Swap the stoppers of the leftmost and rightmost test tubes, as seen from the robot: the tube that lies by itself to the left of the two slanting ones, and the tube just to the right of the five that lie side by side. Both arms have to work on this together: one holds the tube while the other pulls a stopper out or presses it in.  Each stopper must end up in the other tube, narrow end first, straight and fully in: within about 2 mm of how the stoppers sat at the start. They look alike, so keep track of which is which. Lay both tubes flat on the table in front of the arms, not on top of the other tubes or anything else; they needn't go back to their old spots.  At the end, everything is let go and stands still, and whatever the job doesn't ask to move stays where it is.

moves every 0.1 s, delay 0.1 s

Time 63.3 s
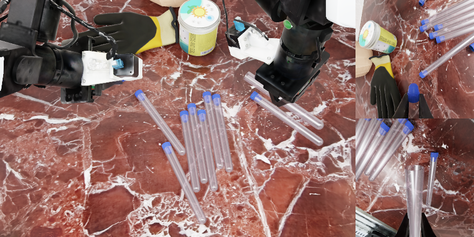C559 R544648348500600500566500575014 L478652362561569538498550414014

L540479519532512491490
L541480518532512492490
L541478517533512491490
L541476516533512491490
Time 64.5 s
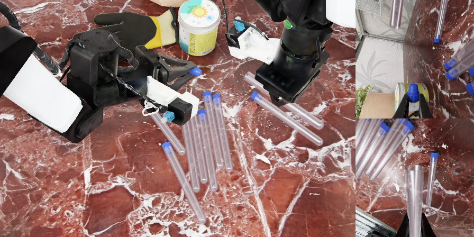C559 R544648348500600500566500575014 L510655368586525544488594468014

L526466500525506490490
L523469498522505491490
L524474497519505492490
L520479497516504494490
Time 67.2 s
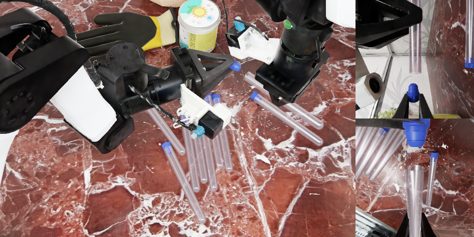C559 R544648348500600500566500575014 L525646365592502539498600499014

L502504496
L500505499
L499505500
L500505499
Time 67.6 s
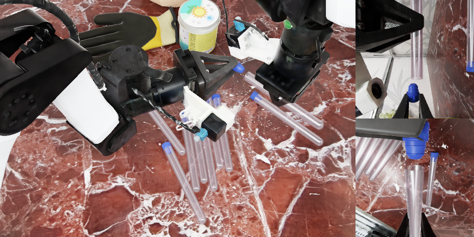C559 R544648348500600500566500575014 L526646364592502538498600500014

L500506499
L500505499
L500504499
L500502499
L501501498
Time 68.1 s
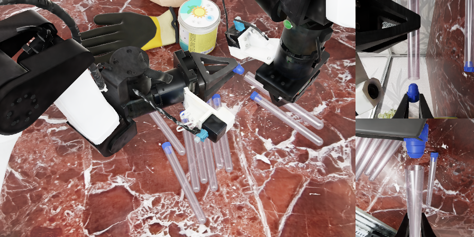C559 R544648348500600500566500575014 L526647364592502539498600499014

L502501497
L504501496
L504501495
L503501496
L502501496
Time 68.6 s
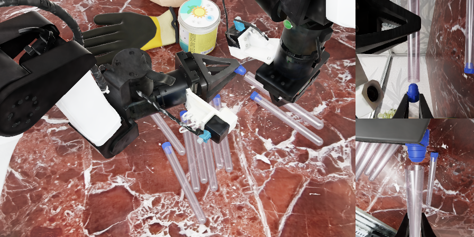C559 R544648348500600500566500575014 L527647363592502540498600499014

L502501496
L502501496
L502501496
L502501495
L502501496
L502501496
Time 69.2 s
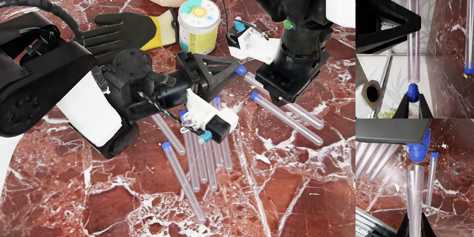C559 R544648347500600500566500575014 L527647363591502541498600499014

L501501496
L501501497
L501501497
L501501498
L501501498
L500501498
L500501498
L500501498
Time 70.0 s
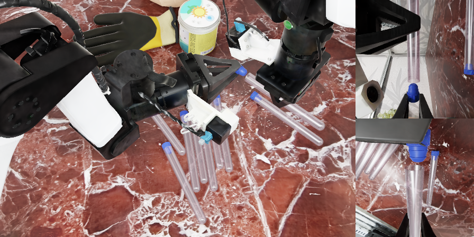C559 R544648347501600499566500575014 L527647363592503540498600499014

hold
hold
L498500504
L498500504
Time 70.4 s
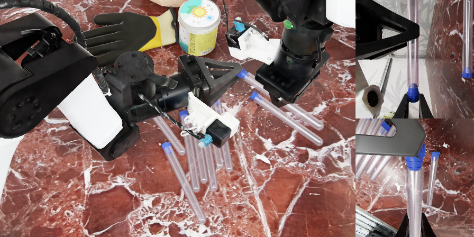C559 R544648347500600500566500575014 L528647361592503538498600499014

L500500502
L502500500
L504500498
L506500496
L505500497
L506500496
L508499494
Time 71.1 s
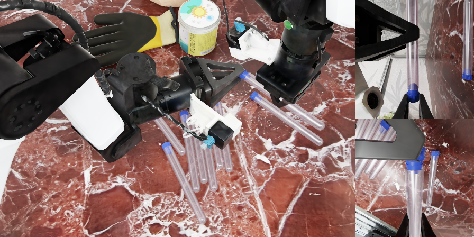C559 R544648347501600499566500575014 L529648361592503539498600499014

L509499493
L509499493
R497500502 L508499493
R496500502 L507499494
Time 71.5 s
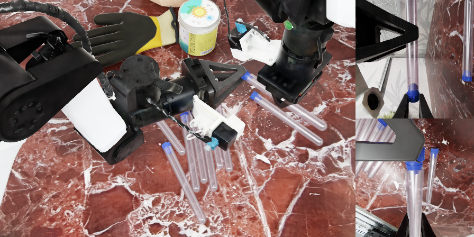C559 R545648347502600499567499575014 L529648360591503540497600498014

R496500502 L507499494
R496500502 L507499494
R496500502 L507499494
R496500502 L507499494
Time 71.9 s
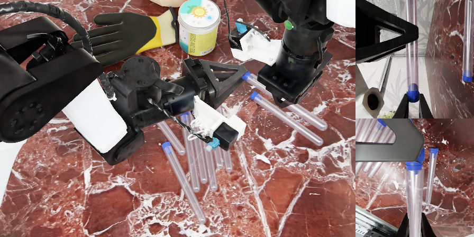C559 R545648347502600499567499575014 L530648360591503541497600498014

R496500502 L506498495
R495500502 L505498495
R495500503 L504498496
R495500503 L504498496
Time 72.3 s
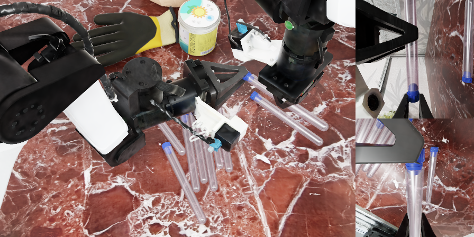C559 R545648346503600499567499574014 L530648360591503541497600498014

R495500503 L504498496
R495500503 L504498496
R496500503 L503499497
R496500502 L501499499
R497500502 L501499499
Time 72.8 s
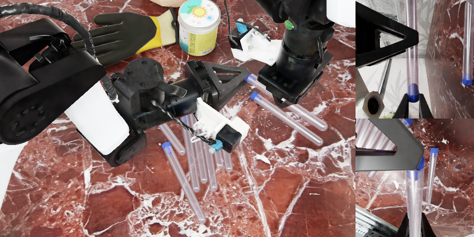C559 R545648347502600499567499574014 L531648360591503541497600498014

R497500502 L501499499
R497500502 L501499499
R497500502 L501499499
R497500502 L501499499
R497500502 L501499499
R497500502 L501499499
R497500502 L501499499
R497500502 L501499498
R497500502 L498499501
R497500502 L495499504
R497500502 L495499504501502500515
R497500502 L494499504501502500515
L495499503501501500514
R512502491496501494490 L489502512500495501500
R521505483492501490490 L481503523500491501500
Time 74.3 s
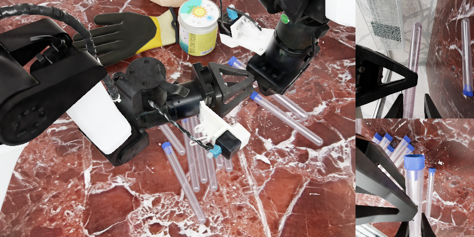C559 R539647352492599507566500575014 L533647355595502531498600499029

R521505482492501490490 L477503528500489501500
R520505483492501490490 L469503536500489501500
R517504485493501492490 L461503543500488501500
R513503487494501494490 L453501551500484501505
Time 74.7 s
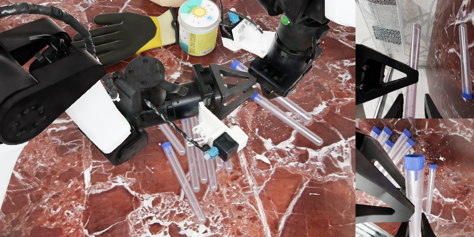C559 R541647350495600504566500575014 L533647355596502528498600499029

R509502490496501496490 L451500553500482501505
R508510491497501498490 L451495552500480501500
R508517492 L450491552500479501500
R505514495 L458490543500481501500
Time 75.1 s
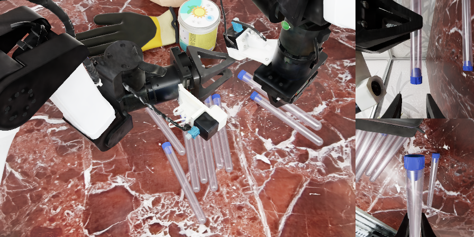C559 R544650346501600499566501575014 L524647365594502534498600499033

R503519500503500502490 L461486539500482500500
R501526502505500503490 L464483536501483500500
R501522502505500503490 L467485533501484500500
R498524506506500504490 L469488530501485500500
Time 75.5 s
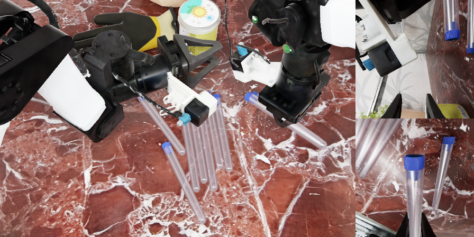C559 R547659342504600494567502574014 L519645370592503539497600498033

R495527510508500505490 L473490526501486500500
R496524509507500505490 L475491524501487500500
R495524510506500504490 L475491524501487500500
R493522513506500504490 L475490524501487500500
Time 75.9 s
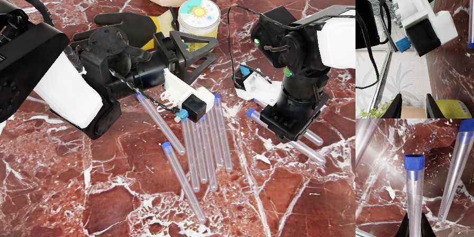C559 R549667340503600495567502574014 L517645372591504541497600497033

R493521512505499504490 L478491522501488500500
R494519510504499503490 L485497515501490500500
R494511510505499503490 L492504507499493501500
R494506510504500503490 L496507503499496501500
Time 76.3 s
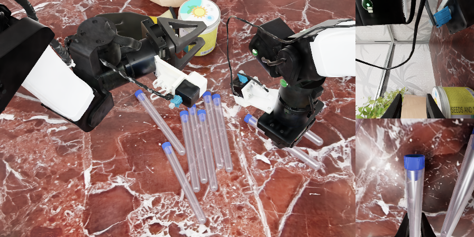C559 R549673341503600496567501574014 L513641377588502548498600499033

R495503508504500503490 L498505501
R495501507503500503490 L500502500
R496501506503500503490 L501502499
R496501505502500502490 L501502499
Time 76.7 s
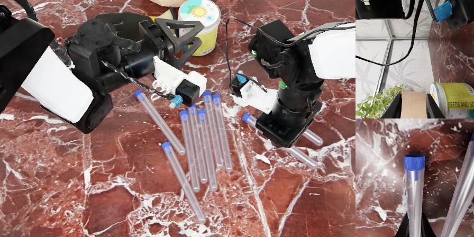C559 R548674342502600498567500574014 L512642378586503551498600499033

R496500505502500502514 L501502498
R496499504502500502513 L501502498
R497497503501500501511 L501502498
R498494502
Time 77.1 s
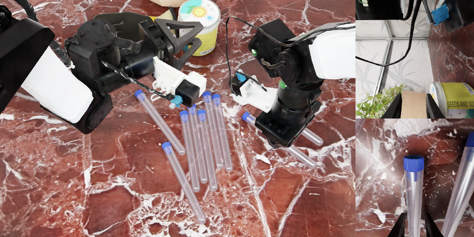C559 R548675343501600500567500574026 L511642378586503551498600498033

R499486501
R499478501
R498470502501500501519
R498465504502500501519
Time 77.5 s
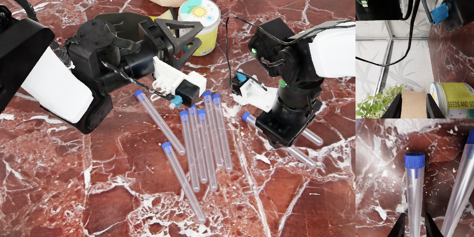C559 R548673343502600498567500574030 L511642378586503551498600499033

R498465502502500501510
R499470500 L500502500
R500475498 L500502500
R500478499
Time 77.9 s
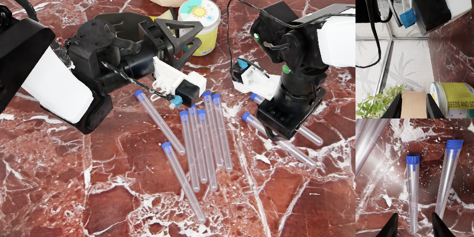C559 R547666344501600499567500574044 L511642378586502551498600499033

R499479500
R499479501
R498478501
R498478502
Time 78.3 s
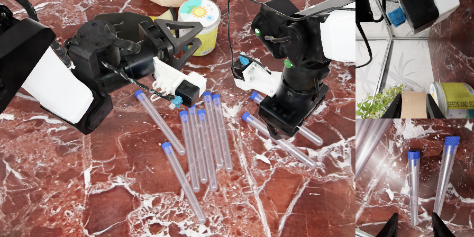C559 R548663343502600498567500574044 L511642378586503551498600499033

R498481502
R499484502
R499487501
R498488501502500502500
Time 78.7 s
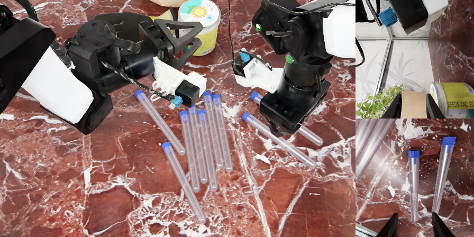C559 R548661343502600498567500574044 L511642378586503551498600499033

R498488502503500502500
R498488503503500502500
R498489503503500502500
R498493502
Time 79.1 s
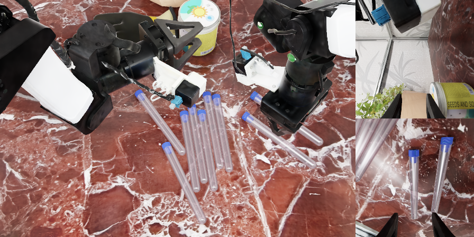C559 R548659343501600499567500574044 L511642378586503551498600499033

R499498500
hold
hold
hold
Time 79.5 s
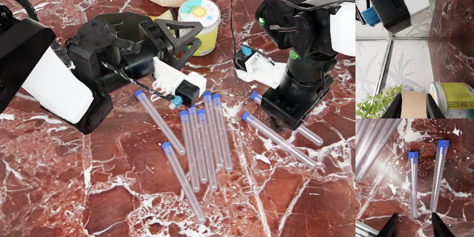C559 R548658344500600501567499574044 L511642378586503551498600499033

hold
hold
hold
hold
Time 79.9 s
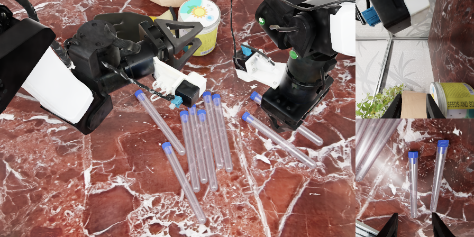C559 R548658344500600501567499574044 L511642378586503551498600499033

hold
hold
hold
hold
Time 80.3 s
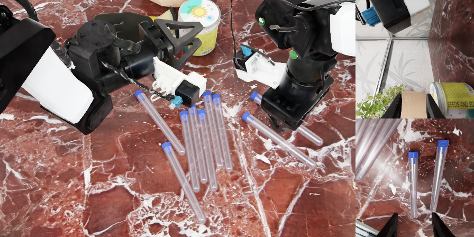C559 R548658344500600501567499574044 L511642378586503551498600499033

hold
hold
hold
hold
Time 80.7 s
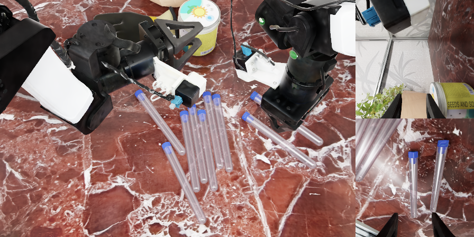C559 R548658344500600501567499574044 L511642378586503551498600499033

done
